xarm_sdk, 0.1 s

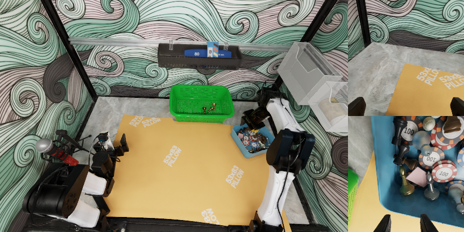R 461 -338 103, 11 20 -97, -88 -43 -19, 33. L 358 317 120, 98 14 -12, 15 -99 8, 94. Camera -58 18 814, 63 2 -78, 4 -100 1
right.set_servo_cartesian([461.2, -337.6, 102.5, -169.0, 7.4, -62.6])
right.set_gripper_position(303)
left.set_servo_cartesian([357.6, 317.0, 119.6, 145.7, -82.0, 42.7])
left.set_gripper_position(850)

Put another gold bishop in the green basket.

right.set_servo_cartesian([459.4, -327.3, 87.4, -168.9, 10.3, -64.7])
right.set_gripper_position(300)
left.set_servo_cartesian([357.7, 317.0, 119.9, 145.7, -82.0, 42.7])
